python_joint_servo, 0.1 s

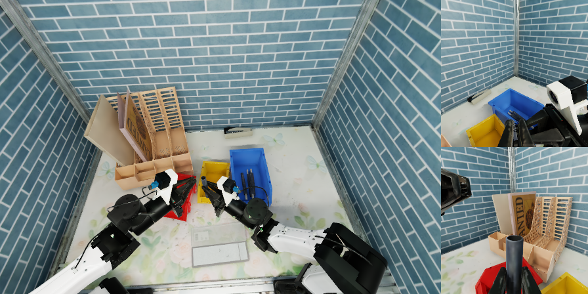R joints 44 83 28 63 -6 4, 284 1 241, 63 77 12, 78 -63 -5, 14. L joints -41 58 40 18 9 0, 258 40 325, 63 -77 0, -77 -63 1, 4. Camera -61 -36 888, 62 -2 -79, -6 -100 -2
right.servo_j([0.768, 1.456, 0.483, 1.099, -0.111, 0.068])
right.gripper.move(0.014)
left.servo_j([-0.717, 1.006, 0.693, 0.315, 0.165, -0.004])
left.gripper.move(0.004)

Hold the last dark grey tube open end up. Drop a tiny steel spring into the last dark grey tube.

right.servo_j([0.785, 1.424, 0.446, 1.214, -0.142, 0.047])
right.gripper.move(0.000)
left.servo_j([-0.717, 0.999, 0.701, 0.315, 0.164, 0.000])
left.gripper.move(0.000)
